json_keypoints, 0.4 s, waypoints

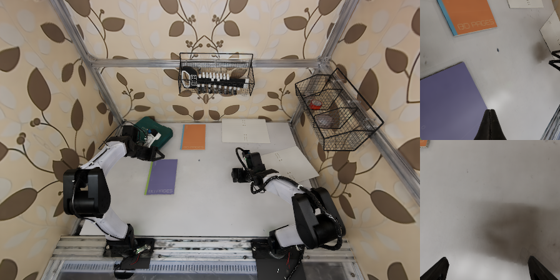R 320 -186 58, 53 24 -82, 16 -97 -18, 87. L 367 204 142, 27 -65 -72, -40 -75 53, 0. Camera -142 -38 884, 64 1 -77, 1 -100 -1
{"right": {"points": [256.4, -214.9, 156.2, 311.2, -134.2, 68.2, 327.9, -237.9, 48.4]}, "left": {"points": [334.5, 281.5, 228.1, 362.6, 196.6, 147.5, 370.6, 211.6, 136.9]}}

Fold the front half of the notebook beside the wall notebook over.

{"right": {"points": [270.2, -264.6, 163.7, 316.4, -189.0, 65.1, 342.2, -298.3, 57.7]}, "left": {"points": [358.5, 255.1, 214.2, 364.8, 159.2, 141.7, 373.4, 171.7, 128.7]}}
